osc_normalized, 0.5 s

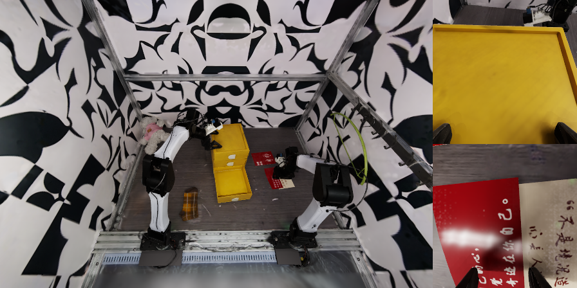R 326 -311 19, 13 14 -98, 5 -99 -14, 42. L 438 49 235, 13 -83 -55, -99 -15 0, 89. Camera -127 76 894, 63 -2 -78, -1 -100 2

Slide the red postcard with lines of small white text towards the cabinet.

[0.005, 0.030, 0.004, -0.005, -0.006, 0.009, 0.06, 0.000, 0.000, 0.001, 0.000, 0.000, 0.000, -1.00]
